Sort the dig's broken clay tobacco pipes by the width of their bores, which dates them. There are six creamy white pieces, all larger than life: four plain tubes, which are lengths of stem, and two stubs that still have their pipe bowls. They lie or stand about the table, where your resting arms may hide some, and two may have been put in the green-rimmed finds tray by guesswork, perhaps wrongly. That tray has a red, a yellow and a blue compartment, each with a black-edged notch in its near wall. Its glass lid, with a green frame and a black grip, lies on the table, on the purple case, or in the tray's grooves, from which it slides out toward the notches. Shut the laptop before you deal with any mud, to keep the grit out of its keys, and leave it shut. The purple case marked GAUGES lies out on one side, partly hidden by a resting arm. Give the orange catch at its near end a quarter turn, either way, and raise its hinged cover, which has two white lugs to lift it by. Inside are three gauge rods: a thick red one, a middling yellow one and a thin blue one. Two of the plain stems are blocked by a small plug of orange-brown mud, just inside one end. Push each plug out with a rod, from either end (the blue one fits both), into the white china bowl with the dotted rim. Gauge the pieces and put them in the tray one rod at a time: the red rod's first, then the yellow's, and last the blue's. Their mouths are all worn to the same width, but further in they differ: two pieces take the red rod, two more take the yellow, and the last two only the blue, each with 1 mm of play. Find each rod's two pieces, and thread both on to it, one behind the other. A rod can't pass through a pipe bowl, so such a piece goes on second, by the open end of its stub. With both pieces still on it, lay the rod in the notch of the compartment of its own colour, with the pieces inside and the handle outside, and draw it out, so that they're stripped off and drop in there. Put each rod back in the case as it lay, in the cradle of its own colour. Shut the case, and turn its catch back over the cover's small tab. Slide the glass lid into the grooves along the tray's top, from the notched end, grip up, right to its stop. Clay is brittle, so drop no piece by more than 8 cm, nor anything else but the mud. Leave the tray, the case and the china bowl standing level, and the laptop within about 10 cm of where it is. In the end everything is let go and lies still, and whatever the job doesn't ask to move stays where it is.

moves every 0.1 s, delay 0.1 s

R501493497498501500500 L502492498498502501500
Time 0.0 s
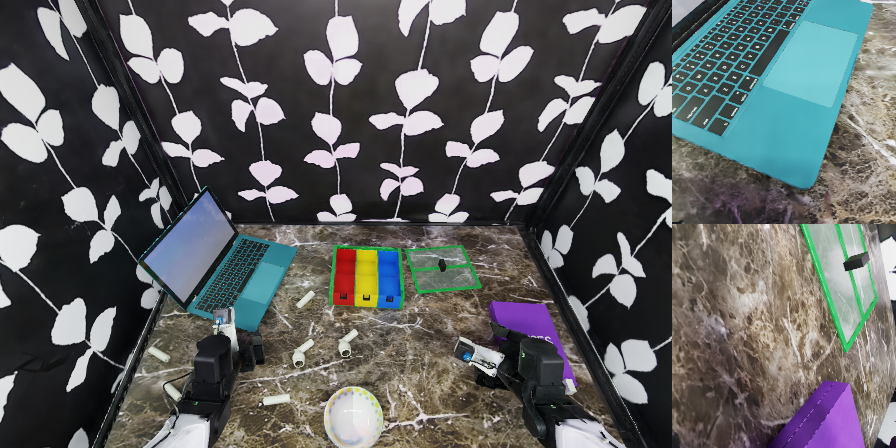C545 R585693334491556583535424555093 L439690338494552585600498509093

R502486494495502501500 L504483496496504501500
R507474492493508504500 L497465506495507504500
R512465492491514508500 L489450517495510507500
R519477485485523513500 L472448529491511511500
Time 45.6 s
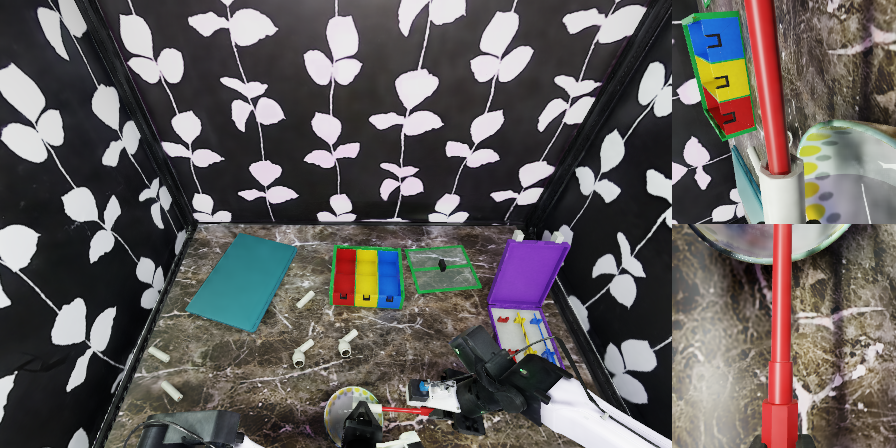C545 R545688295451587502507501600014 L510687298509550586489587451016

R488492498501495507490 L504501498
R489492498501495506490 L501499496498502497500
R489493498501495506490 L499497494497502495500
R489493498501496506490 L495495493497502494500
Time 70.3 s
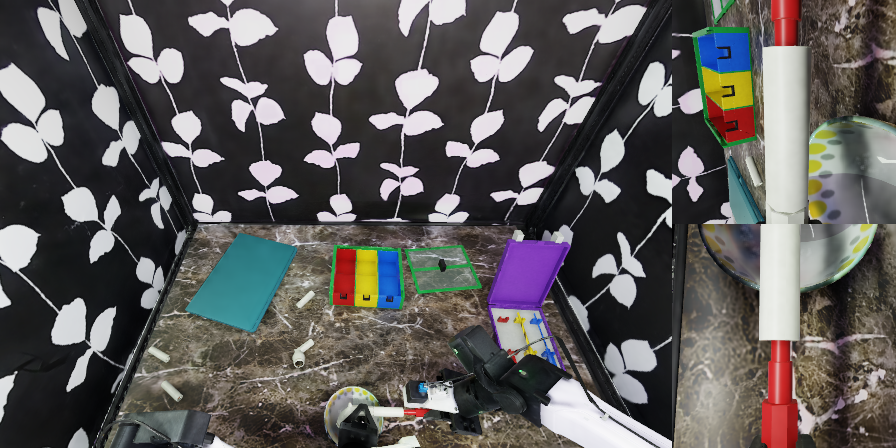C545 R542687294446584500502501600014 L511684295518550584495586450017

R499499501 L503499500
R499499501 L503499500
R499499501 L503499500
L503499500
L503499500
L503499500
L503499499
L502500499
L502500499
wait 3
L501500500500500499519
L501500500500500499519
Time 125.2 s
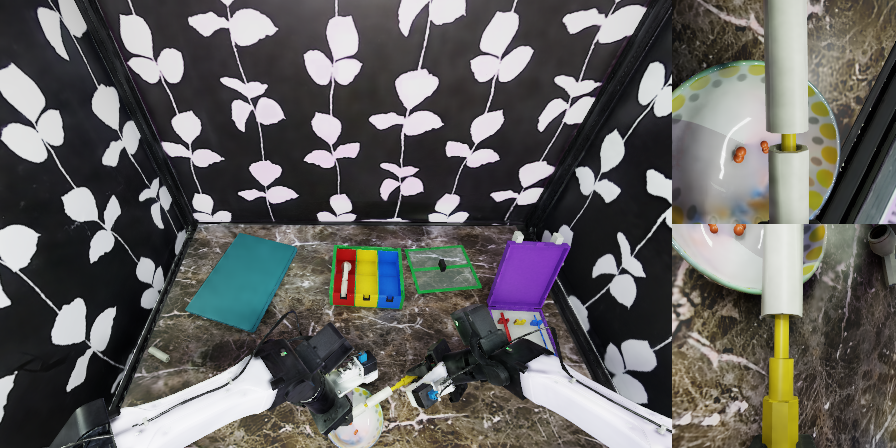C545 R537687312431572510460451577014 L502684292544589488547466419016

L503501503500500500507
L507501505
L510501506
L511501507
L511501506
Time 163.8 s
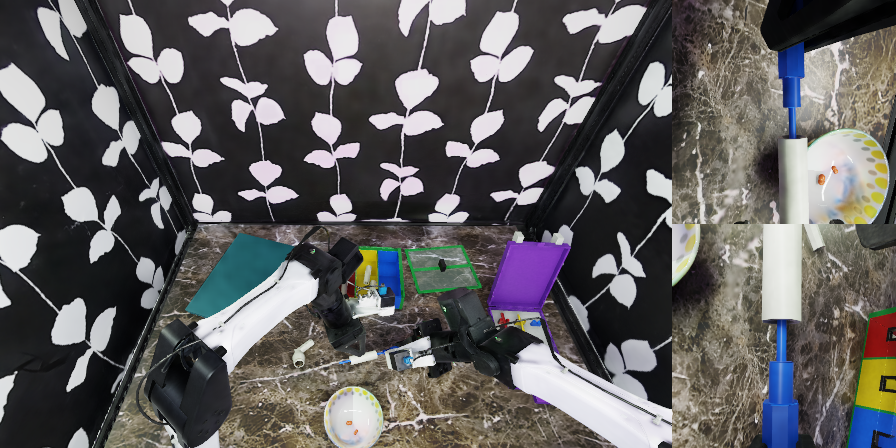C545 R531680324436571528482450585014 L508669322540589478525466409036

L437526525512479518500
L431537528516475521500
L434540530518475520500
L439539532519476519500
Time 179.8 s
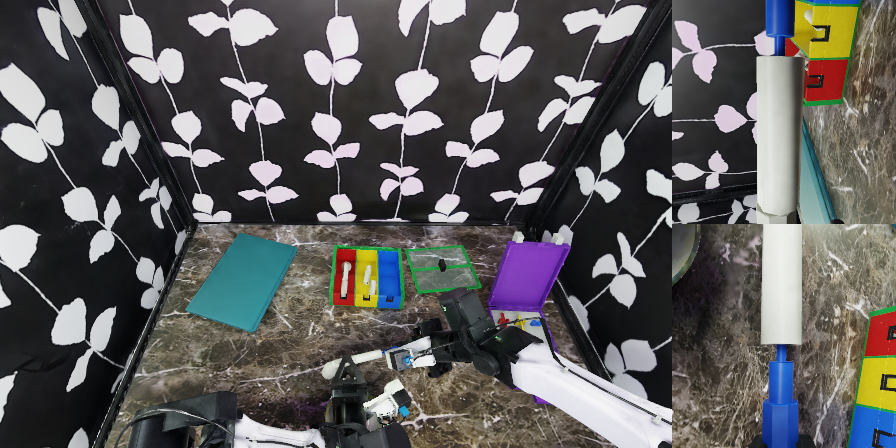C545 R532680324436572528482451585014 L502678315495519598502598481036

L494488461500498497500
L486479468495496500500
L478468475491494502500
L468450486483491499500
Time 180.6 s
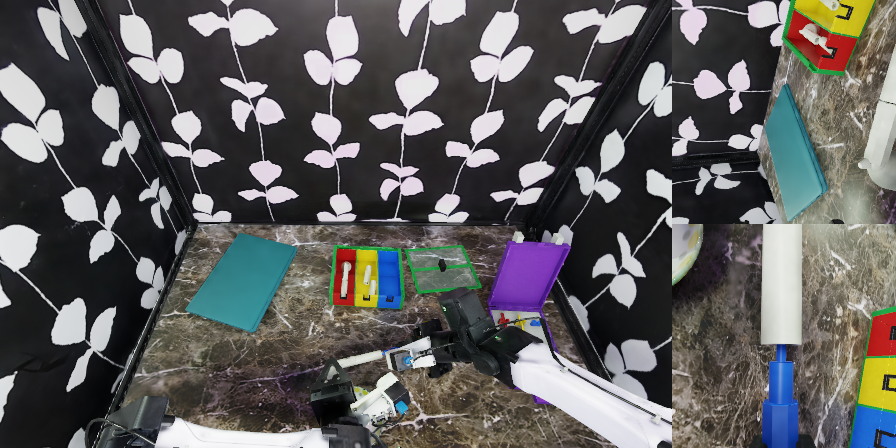C545 R532680324436572528481451585014 L494654306491541591528589463036

L457506501462491484500
L463511499461493482500
L468510498461495478500
L474506500463496474500
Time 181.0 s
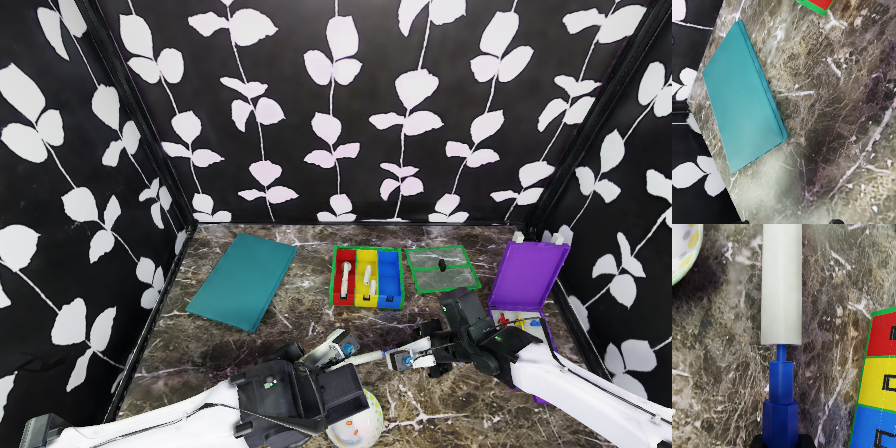C545 R532680324436572528481451585014 L476652310486570570553565445036

L478504501465498472500
L480511506470497470500
L480520510473497470500
L483538511478497474500
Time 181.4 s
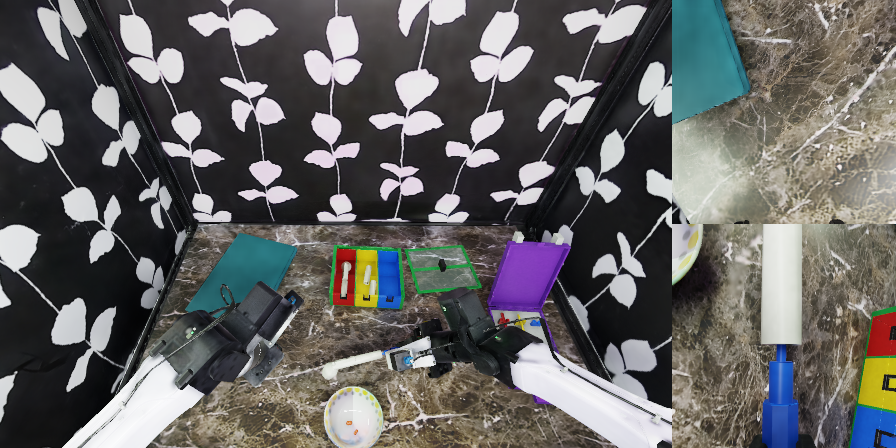C545 R532680324436572528481451585014 L459654315495591542577530444036

L487552512482498478500
L494555508486500484500
L496545508490499488500
L503523510497501491500
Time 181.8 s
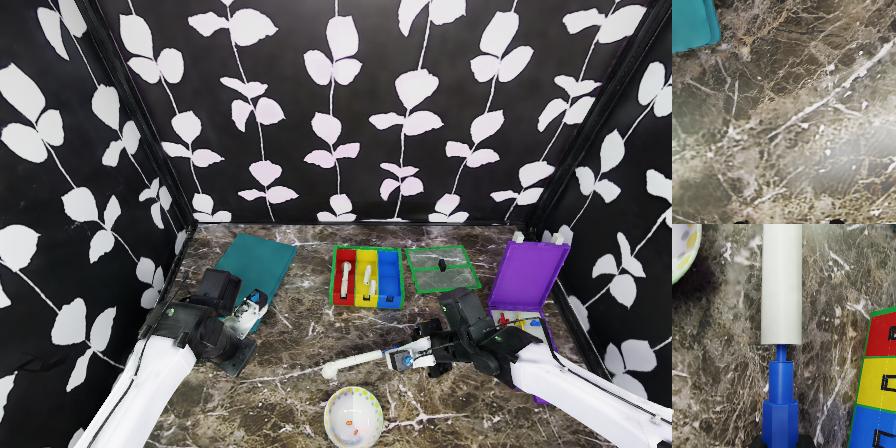C545 R532680324436572528481450585014 L448670316505598521588505452036

L508508510501503493500
L511501509502504494500
L510501506501504495500
L509501504500504495500
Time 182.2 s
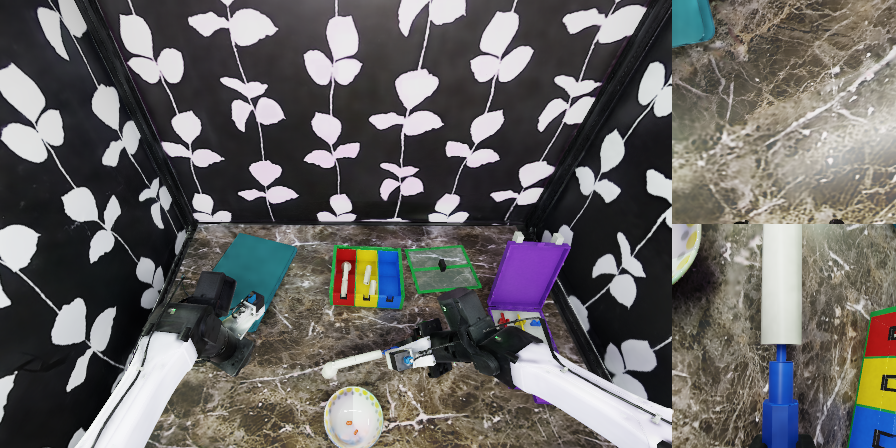C545 R532680324436572528481450585014 L447673317508598520588502453036

L509501503500503495500
L507501503500503496500
L505501502
L503501501
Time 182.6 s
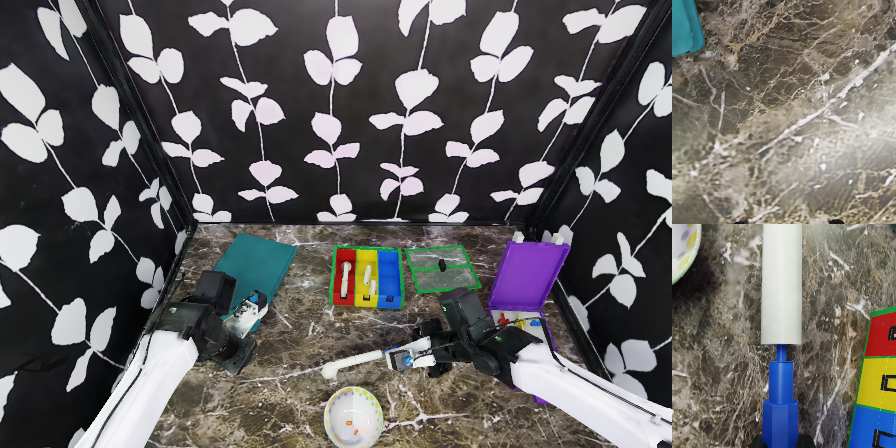C545 R532680324436572528481450585014 L449673318512597520587499451036

hold
hold
hold
hold
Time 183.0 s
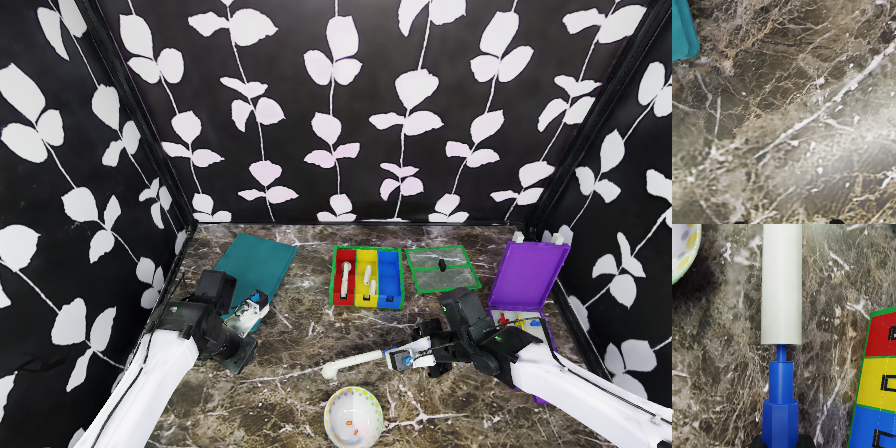C545 R532680324436572528481450585014 L450673318513597520587498450036

R502500508496512502490
R503500516493524504490
R504501523491534506490
R506502526490538507490
R505502527491539507490
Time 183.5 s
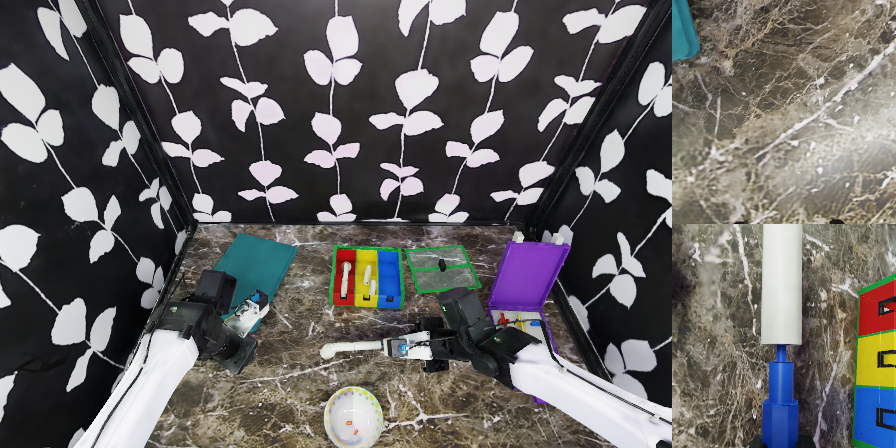C545 R532680328439571535501456590014 L450673318513597520587498450036

R506501528491540507490
R505499528492540508490
R505497529493540508490
R504493531494540508490
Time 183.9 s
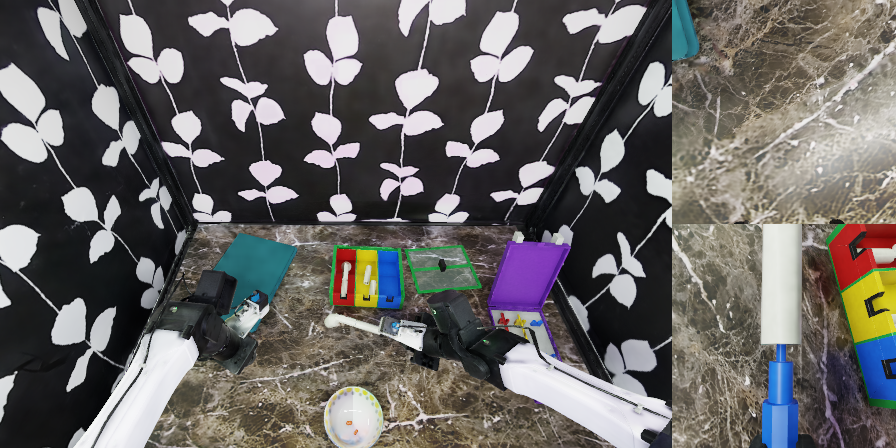C545 R533683333450574546534468588014 L450673318513597520587498450036

R503488533496540509490
R503485534497540509490
R504486532497540509490
R504488531496540508490
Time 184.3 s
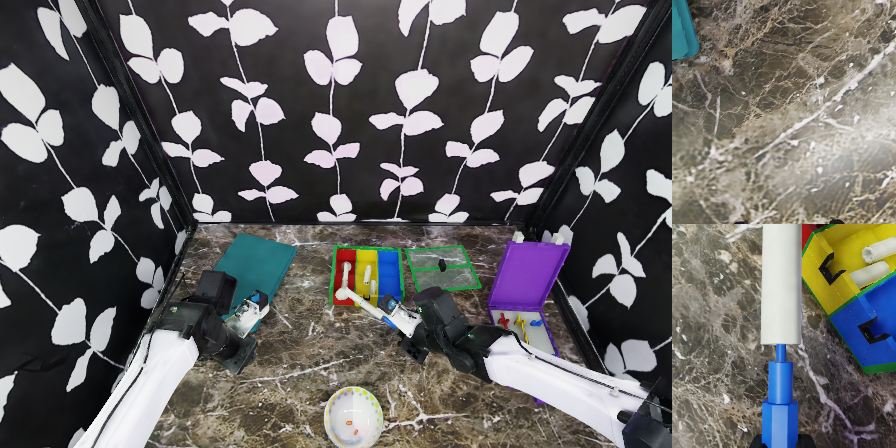C545 R533684339463575554565479573014 L450673318513597520587498450036

R505490528494540507490
R507491526494540507490
R508492525493540506490
R509494523493540505490
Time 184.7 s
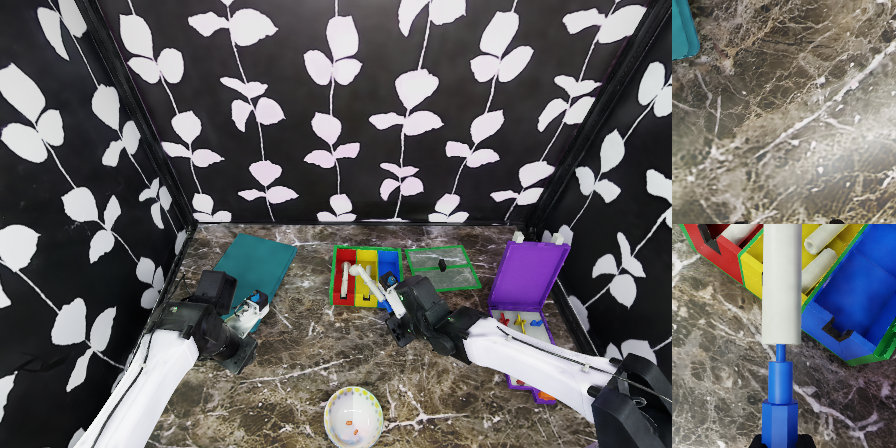C545 R532683347476578558587491548014 L450673318513597520587499450036

R509495522493539505490
R509496521493538504490
R509496520493537503490
R508501519495530501490
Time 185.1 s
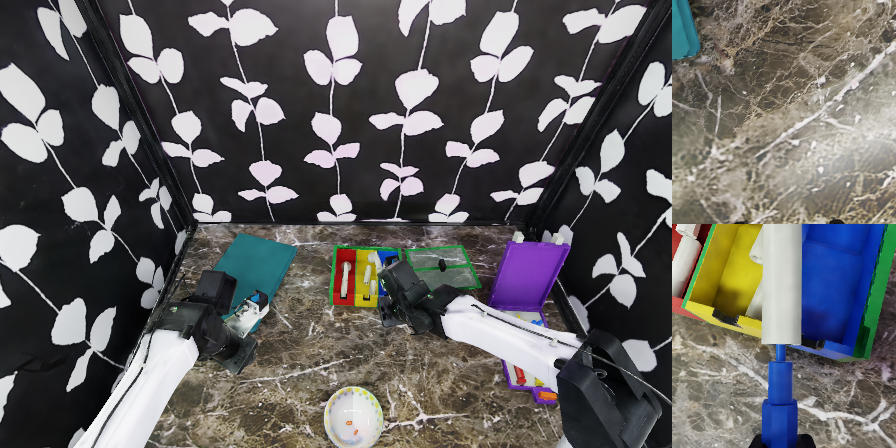C545 R531684354490583555599502516014 L450673318513597520587499451036

R508507516497523499490
R510515510499514497490
R510518508501508495490
R510518507502505494490
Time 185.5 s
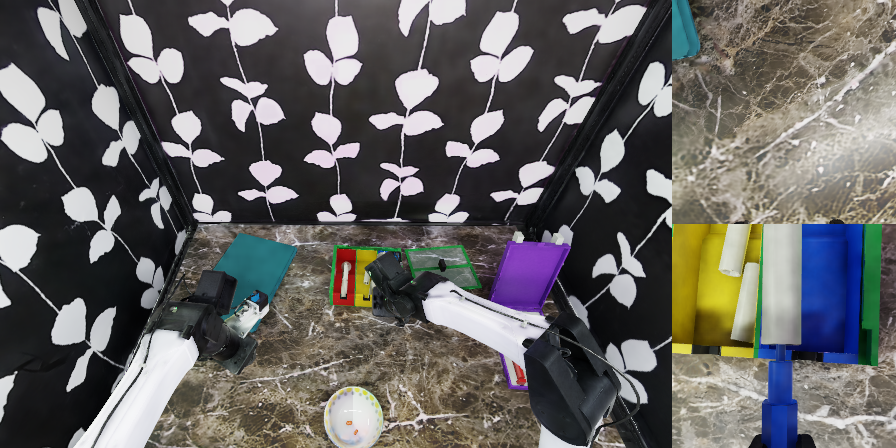C545 R530688357497586551600506497014 L450673318513597520587499451036

R510521506502503494490
R511517505502503494490
R511510505502503494490
R509501506504503495490
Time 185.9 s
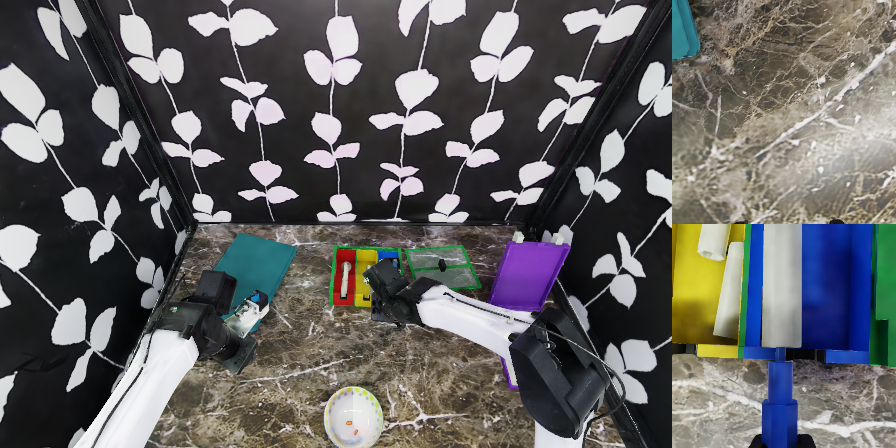C545 R530694357498587549600505496014 L450673318513597520587499451036

R509497507504503496490
R509498507504503495490
R510498506504503495490
R509498505503503495490
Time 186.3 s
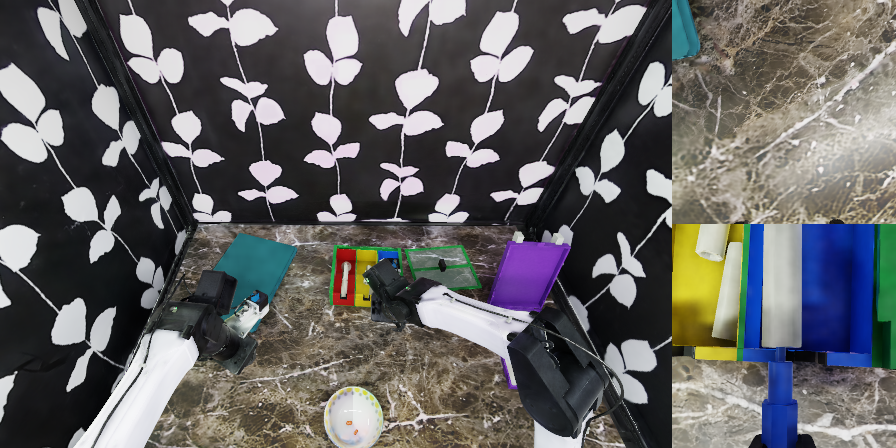C545 R530694357498587550600504495014 L450673318513597520587499451036

R508499504503502496490
R506500502501501497490
R504500501
hold
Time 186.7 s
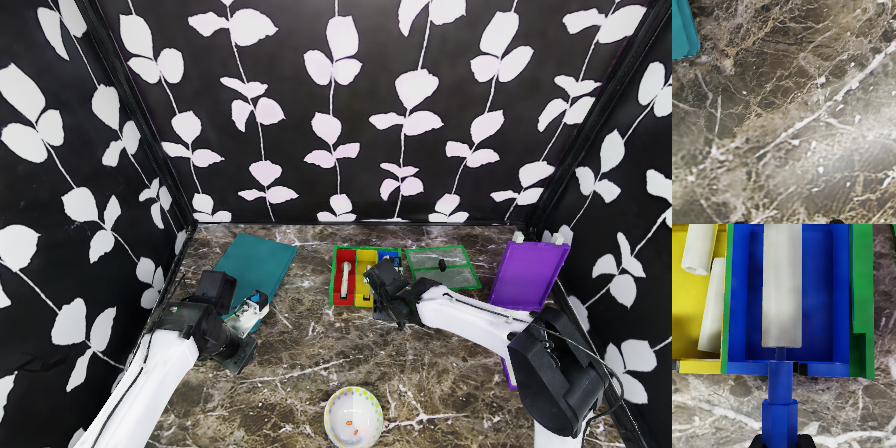C545 R532694359502585552600502493014 L450673318513597520587499451036

hold
hold
hold
hold
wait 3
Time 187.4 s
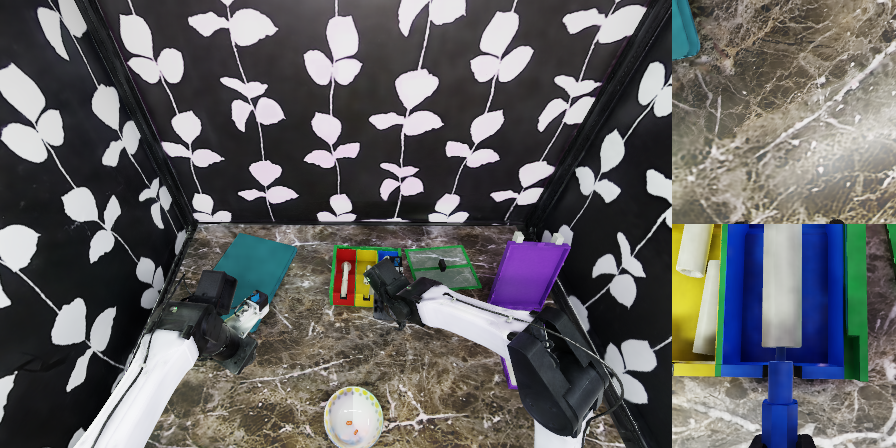C545 R533694359503585552600501493014 L450673318513597520587499451036

hold
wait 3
R498502501
R498505501
R498507501
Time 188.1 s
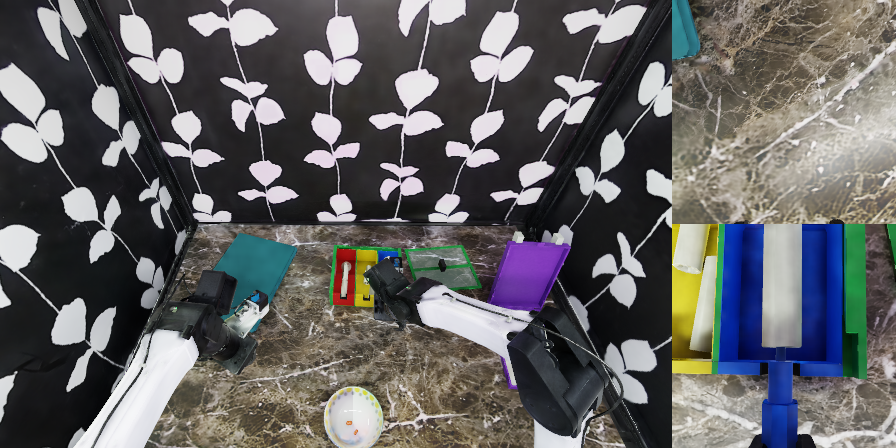C545 R533694359503586551600500493014 L450673318513597520587499451036

R498507502
R498507502
R498508502
R499510501
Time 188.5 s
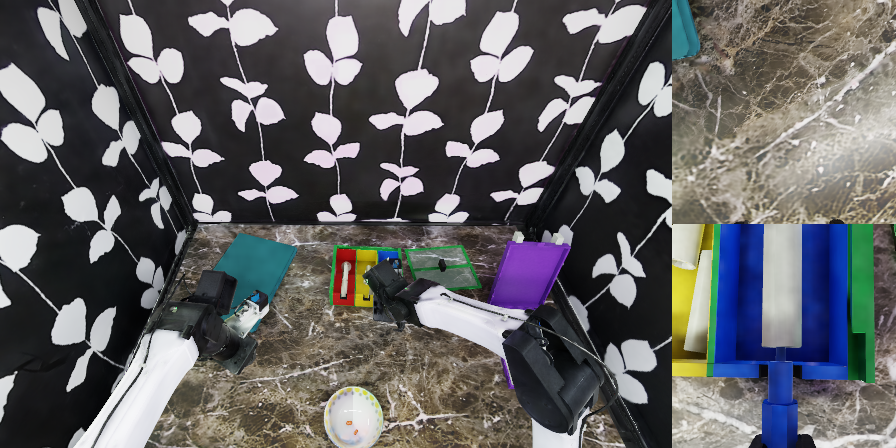C545 R533696359504586551600500493014 L450673318513597520587499451036

R498510501
R499510501
R499510502
R499507502
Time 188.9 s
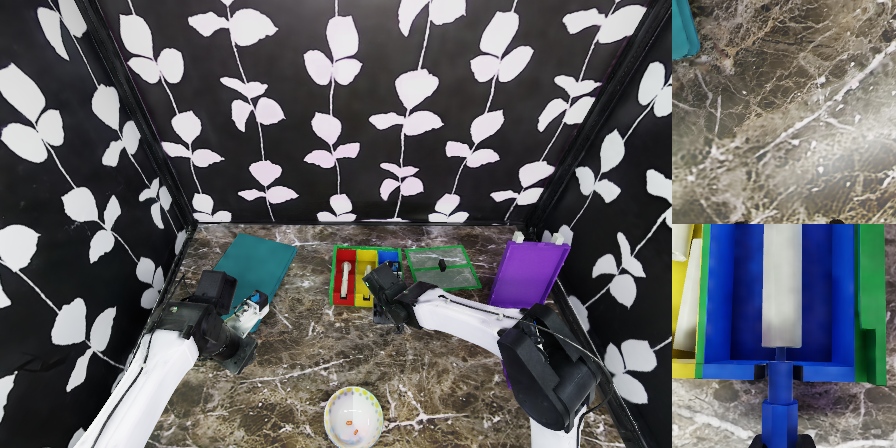C545 R533699359504586551600499493014 L450673318513597520587499451036

R499505502
R499502501
R499501501
hold
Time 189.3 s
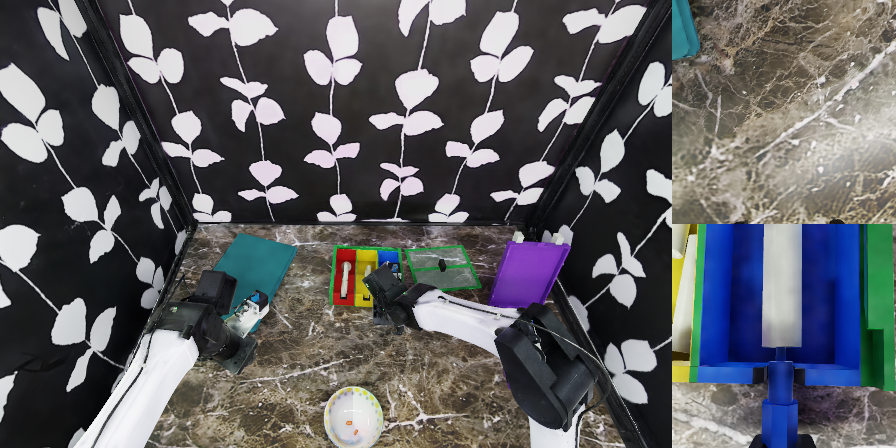C545 R533700359504586551600500493014 L450673318513597520587499451036

hold
hold
hold
hold
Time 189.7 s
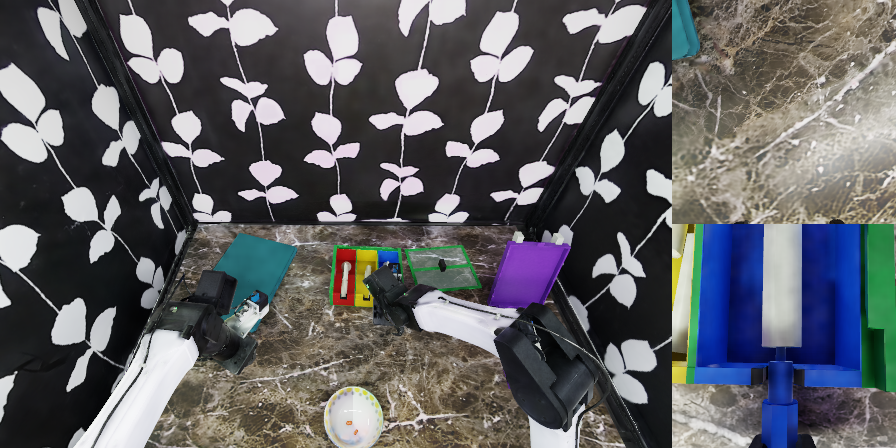C545 R533700359503586551600500493014 L450673318513597520587499451036

R499498496
R499497492501501501490
R499496486
R501496481
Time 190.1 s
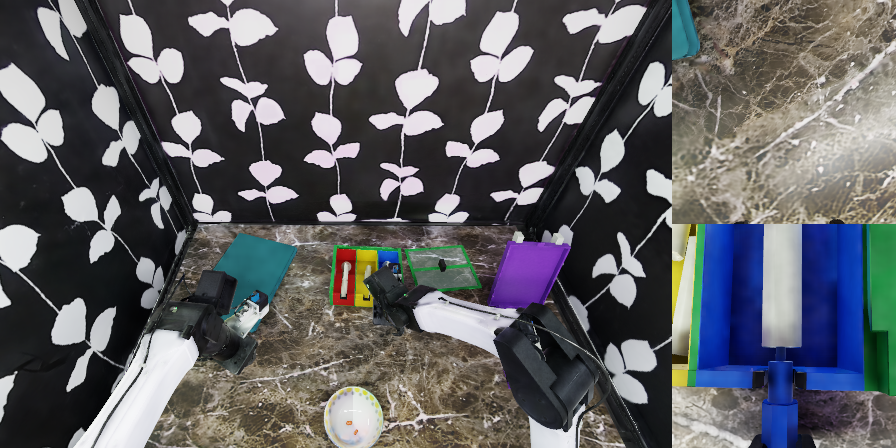C545 R533701359502585552600501493014 L450673318513597520587499451036

R501496475
R500496472
R500496470
R500493470
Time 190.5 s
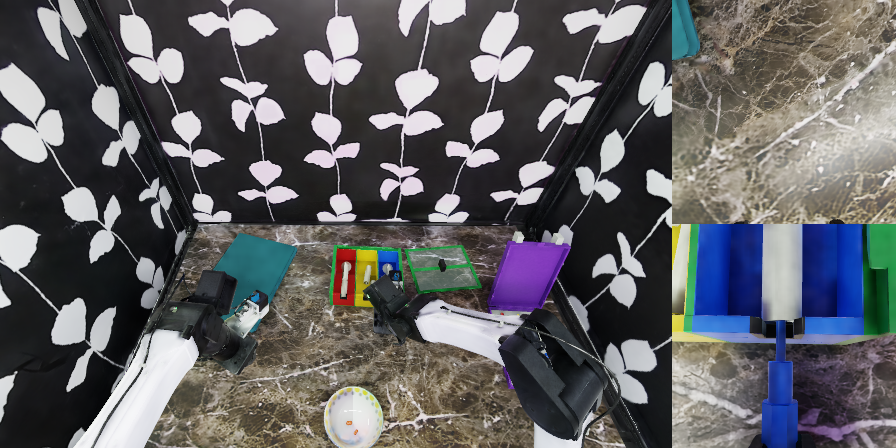C545 R533701353502585552600501493014 L450673318513597520587499451036

R501493469499502500490
R501493468
R502494467500503500490
R503494465500503499490
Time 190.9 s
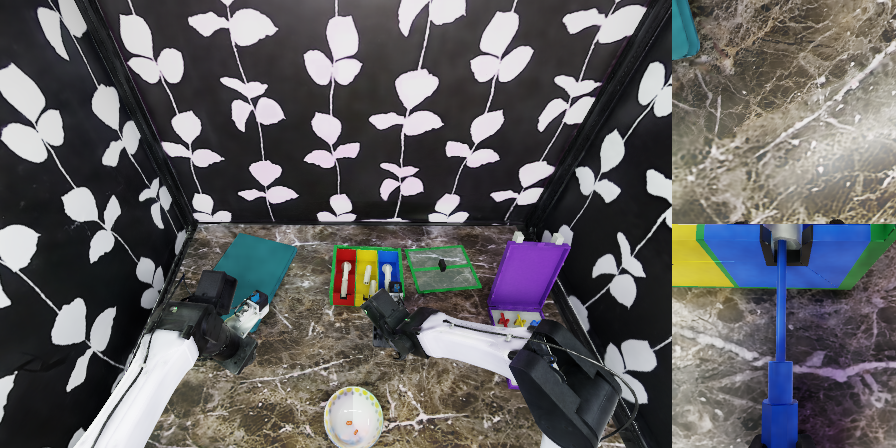C545 R531701345501586552600502494014 L450673318513597520587499451036

R503494465500503499490
R504494465500503499490
R504491465499502498490
R504487465499501497490
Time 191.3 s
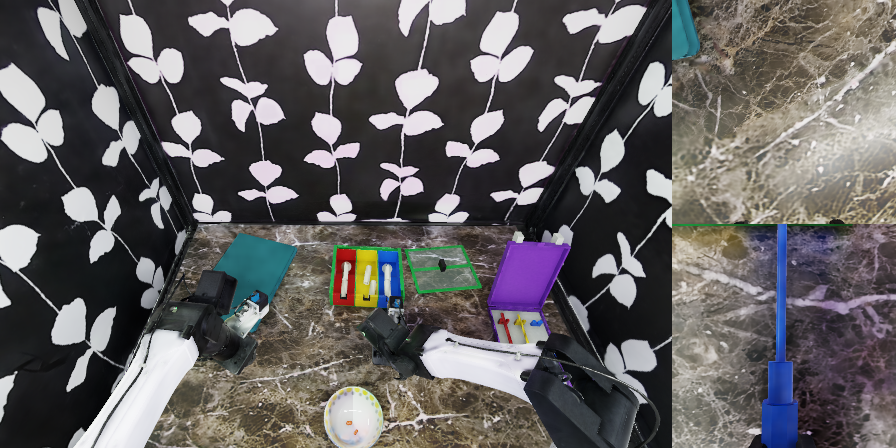C545 R530701335501586552600502494014 L450673318513597520587499451036

R519481473500498497490
R536476480502496496490
R562480488503495496490
R576487496503494496490
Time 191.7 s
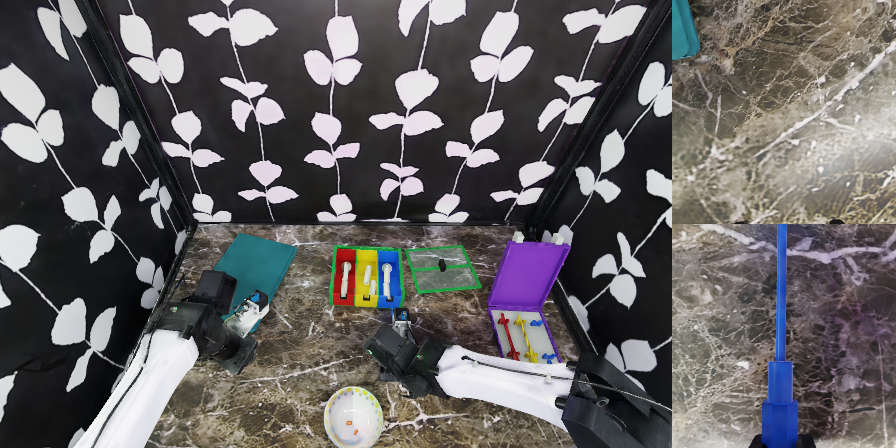C545 R535697326500586552600502497014 L450673318513597520587499451036

R582495498503492496490
R577498498503490497490
R570496500504487499490
R566494502506485500490
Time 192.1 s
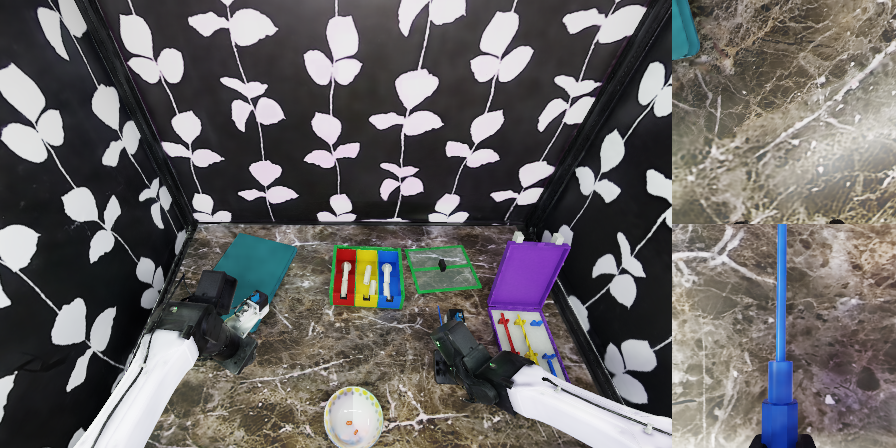C545 R565696325503585553600499495014 L450673318513597520587499451036

R565493504507484500490
R563493505508484500490
R565493507509484499490
R566493508510485499490
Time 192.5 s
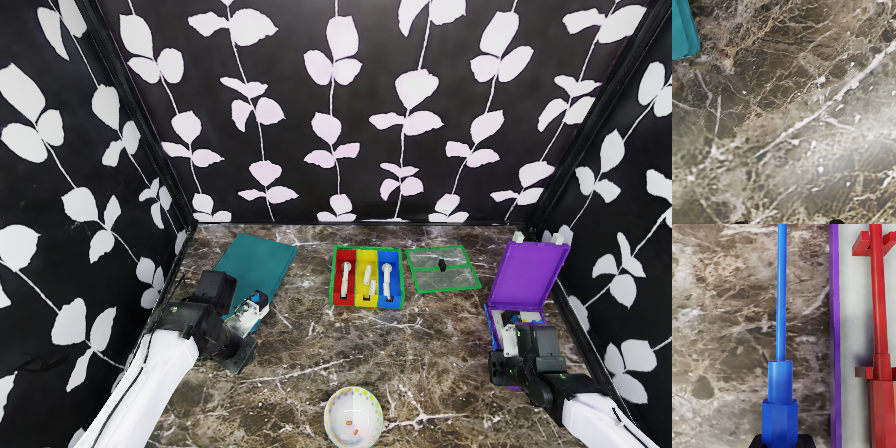C545 R594696325504582557600500493014 L450673318513597520587499451036

R568493509510487498490
R569493510509490498490
R551498513509493498490
R536503515508495499490
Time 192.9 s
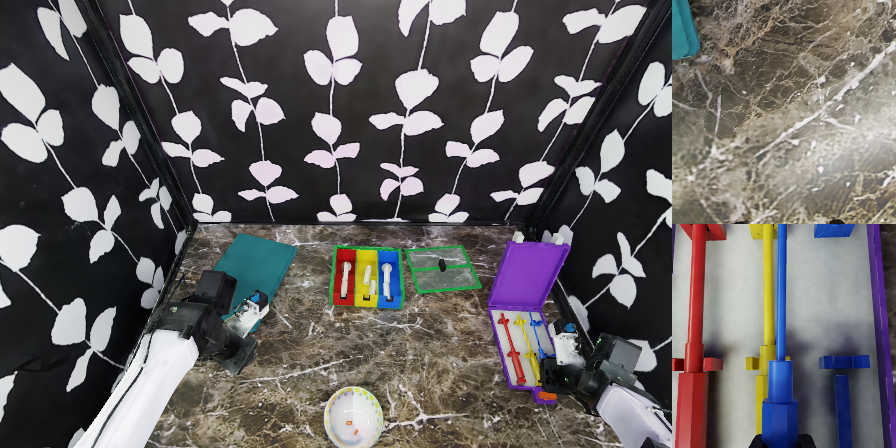C545 R621700322506582557599501489014 L450673318513597520587499451036

R512502514507494499490
R502496512506495500490
R500489512507496499490
R498489510506496500490
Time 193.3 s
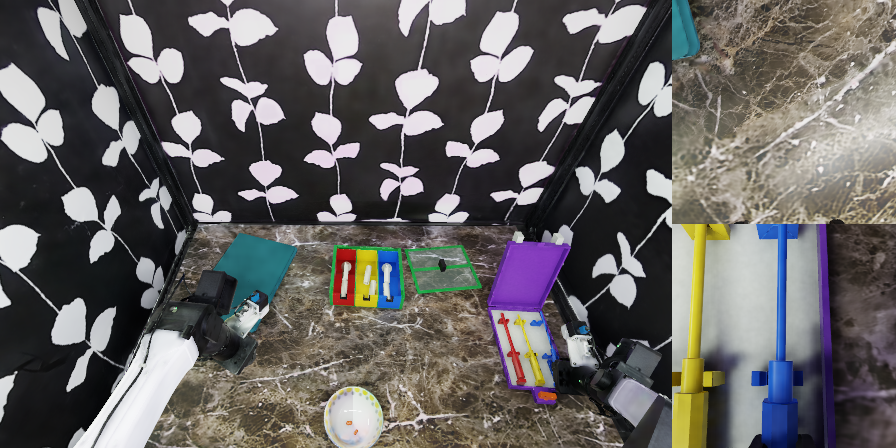C545 R627703324506581559600500491014 L450673318513597520587499451036

R497491508505496501490
R496491507505497501490
R497492506504498501490
R499493505503499501490
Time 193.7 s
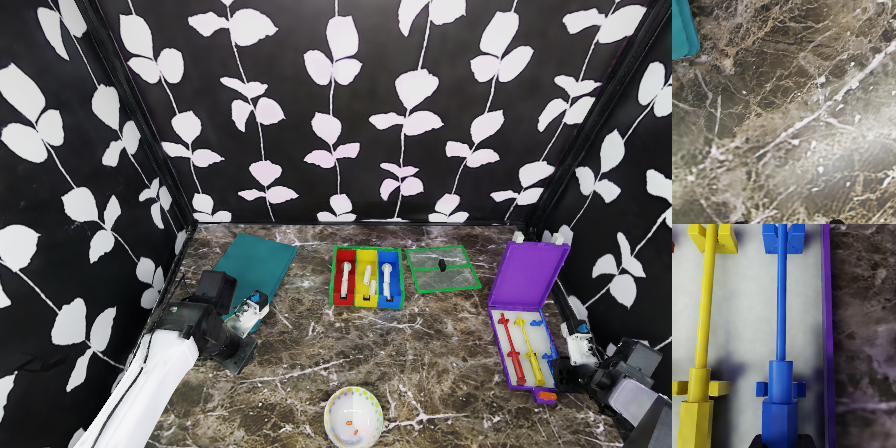C545 R627702325504579561600500493014 L450673318513597520587499451036

R500494503
R501495502
R501496502
R501498500
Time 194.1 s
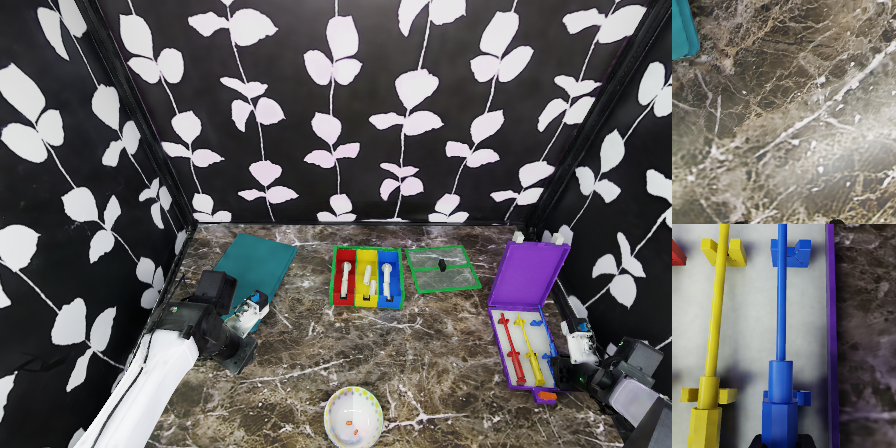C545 R626701326503577563600501494014 L450673318513597520587499451036

hold
hold
hold
hold
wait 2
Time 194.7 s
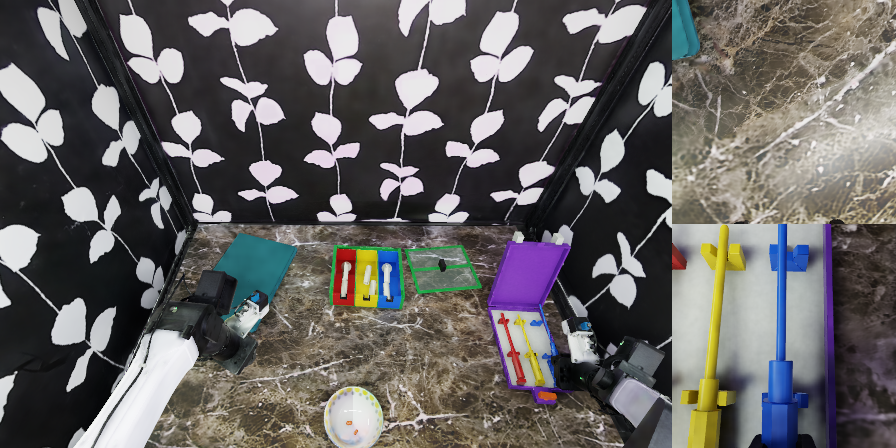C545 R626700326503577563600501494014 L450673318513597520587499451036

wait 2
R502504501
R503507502501501499490
R502512501
R501517500500501500490
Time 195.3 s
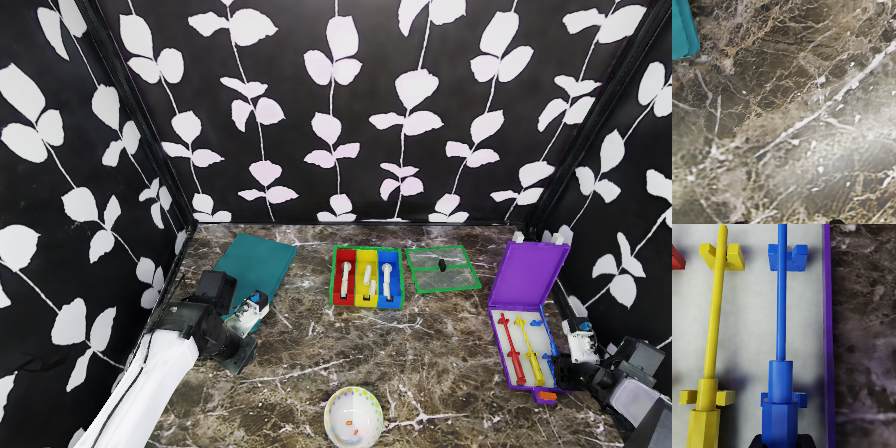C545 R627700326504577564600500494014 L450673318513597520587499451036

R498518497
R497516496
R496511494
R496510492498500501490
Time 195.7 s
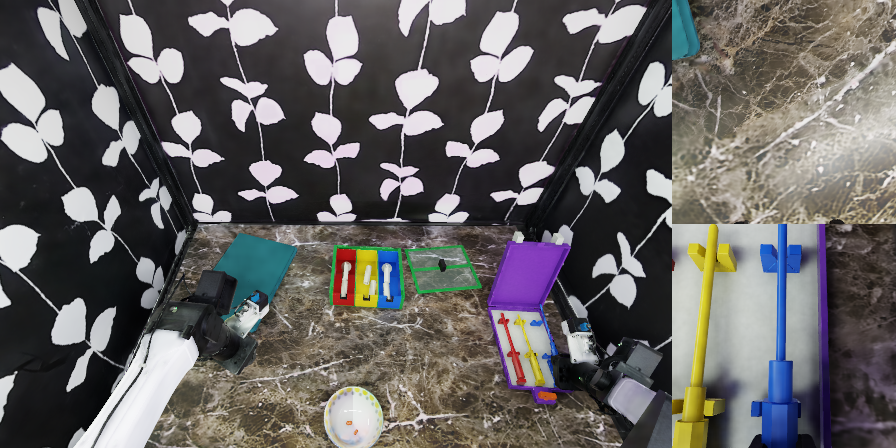C545 R628702327504576565600500494014 L450673318513597520587499451036

R495511489
R495511488
R494511487
R494509488
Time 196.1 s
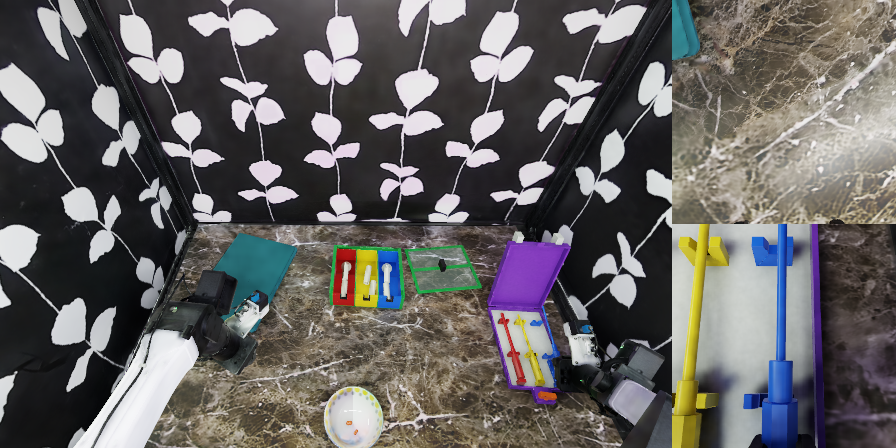C545 R628702326505577564600500492014 L450673318513597520587499451036

R493509490
R492509492
R491511492494499502490
R491513490490500502490
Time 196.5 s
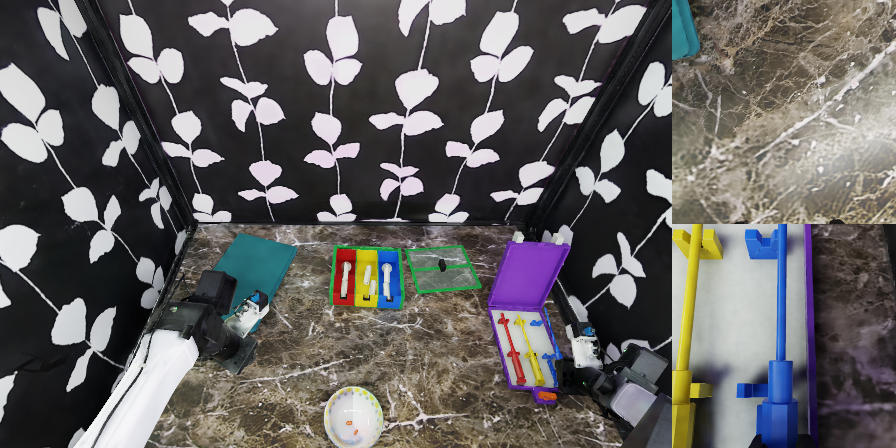C545 R629702325506577564600500491014 L450673318513597520587499451036

R493513491488500502490
R496511494488500501490
R497511496488500501490
R497512497488500501490
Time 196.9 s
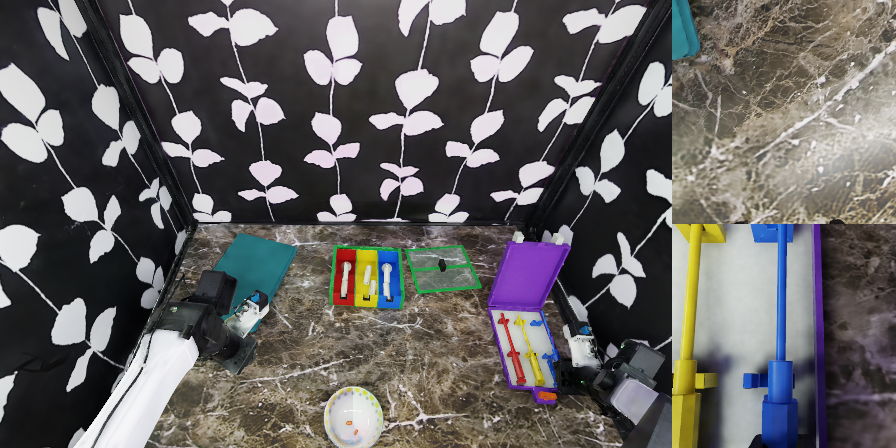C545 R628703324505581559600500492014 L450673318513597520587499451036

R495514496490500501490
R495515496493500501490
R495514495494500501490
R496513495495500501490
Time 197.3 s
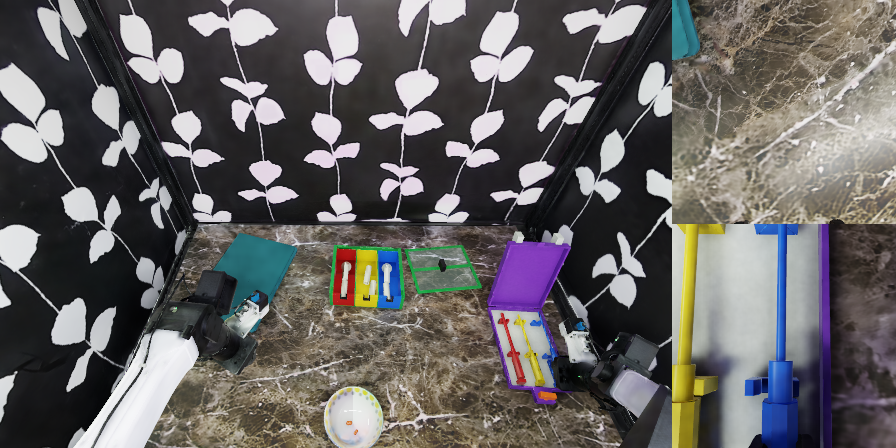C545 R628704324504584554600500493014 L450673318513597520587499450036

R497511495496500501490
R497510496496500501490
R497510496496500501490
R497510496496500501490
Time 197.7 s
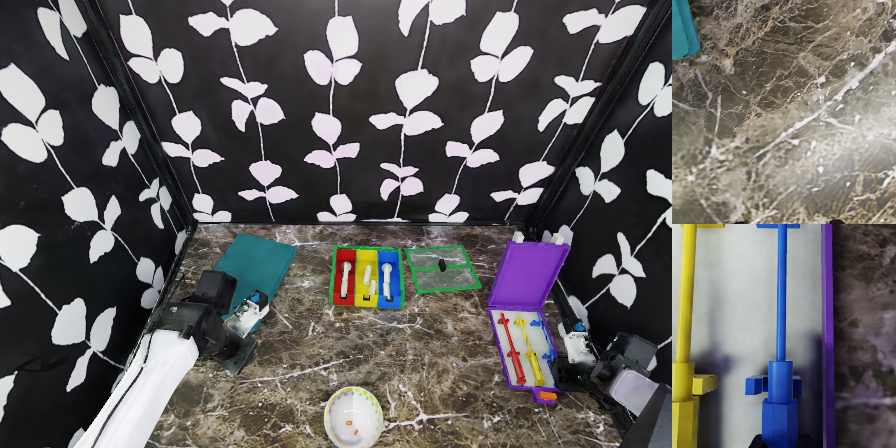C545 R627705324504584553600500493014 L450673318513597520587499450036

R497508496
R499505497
R499503497
R499503497
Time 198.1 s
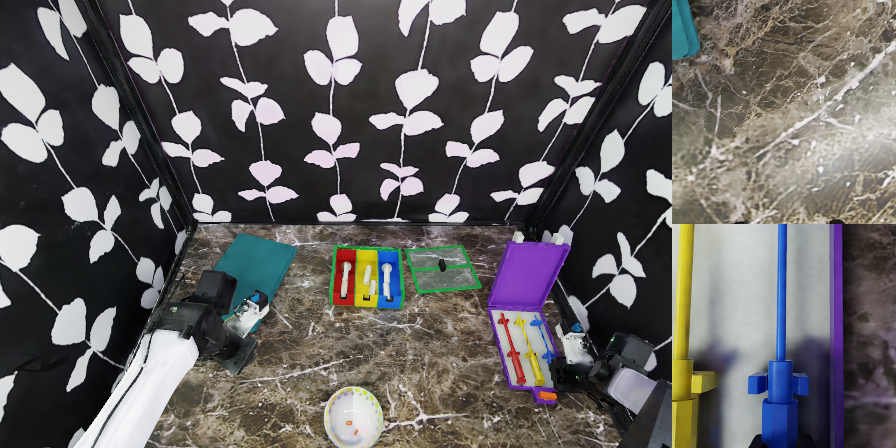C545 R627707324503586552600501493014 L450673318513597520587499450036

R500503498
R499502498
R499502498
R499502498
R500502498
R500502498
R499502498
R499502498
R499502498
R499502498
R499502498500500500514
R499502498500500500512
R499502499500500500511
